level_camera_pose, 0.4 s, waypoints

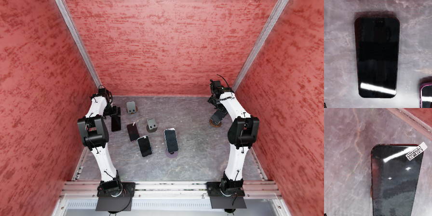R 412 700 599, 45 83 32, 61 -3 -79, 95. L -350 766 553, -4 98 19, 97 0 23, 94. Camera 877, 1 77 64, 100 -1 0
R603675400545583532561497421095 L413691388496598519597500523094

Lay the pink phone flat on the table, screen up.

R604676398546584528560494420095 L413691388496598519597500523095
